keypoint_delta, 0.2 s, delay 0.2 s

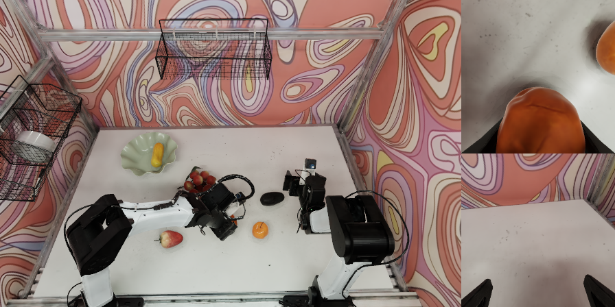R 251 795 537, 5 34 94, 100 3 -7, 94. L -25 850 372, 31 92 24, 62 -1 -79, 67. Camera 883, -1 78 63, 100 1 0

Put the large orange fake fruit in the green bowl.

R500500500 L494438507471501537514501468
